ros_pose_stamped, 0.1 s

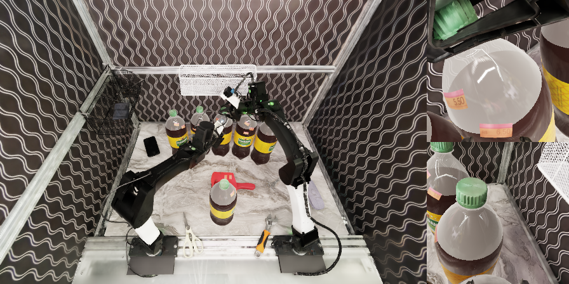R 506 11 334, 35 85 -40, 94 -31 16, 32. L 445 32 267, 86 -38 -35, -50 -79 -35, 34. Camera -124 57 884, 62 -1 -78, -1 -100 0
right_pose: {position: {x: 0.5065, y: 0.0111, z: 0.3341}, orientation: {x: -0.652, y: -0.526, z: -0.479, w: 0.262}}
right_gripper: {position: 0.0324}
left_pose: {position: {x: 0.4451, y: 0.0318, z: 0.2666}, orientation: {x: 0.757, y: -0.322, z: 0.568, w: 0.007}}
left_gripper: {position: 0.0337}

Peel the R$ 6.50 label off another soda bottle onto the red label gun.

right_pose: {position: {x: 0.5058, y: 0.0103, z: 0.3261}, orientation: {x: -0.658, y: -0.528, z: -0.467, w: 0.263}}
right_gripper: {position: 0.0292}
left_pose: {position: {x: 0.4577, y: 0.0253, z: 0.2722}, orientation: {x: 0.748, y: -0.319, z: 0.581, w: 0.014}}
left_gripper: {position: 0.0341}
